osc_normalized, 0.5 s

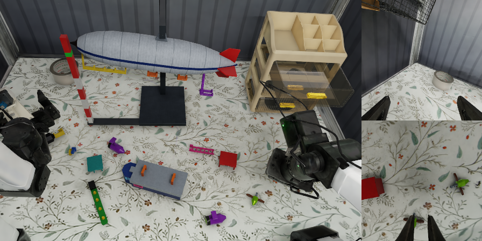R 196 -289 91, 38 -6 -92, -42 -90 -12, 15. L 376 368 152, 90 44 3, 42 -89 19, 88. Camera -122 2 696, 63 -6 -78, -4 -100 5

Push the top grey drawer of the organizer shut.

[0.243, -0.247, 0.291, -0.189, -0.522, 0.165, 0.69, 0.000, 0.000, 0.000, 0.000, 0.000, 0.000, -1.00]
